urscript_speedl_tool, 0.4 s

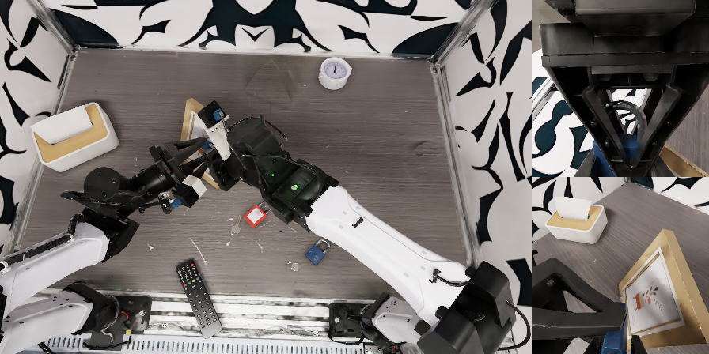R -99 555 253, -66 56 50, 67 15 72, 23. L -114 558 256, 82 -4 57, 35 83 -44, 37. Camera 777, 1 94 34, 100 -1 0

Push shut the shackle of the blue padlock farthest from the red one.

speedl(in_tool([0.001, -0.002, -0.060, 0.00, 0.00, 0.00]), a=5) # right
rq_move(191) # right
speedl(in_tool([-0.001, 0.001, 0.000, -0.01, 0.00, 0.00]), a=5) # left
rq_move(255) # left
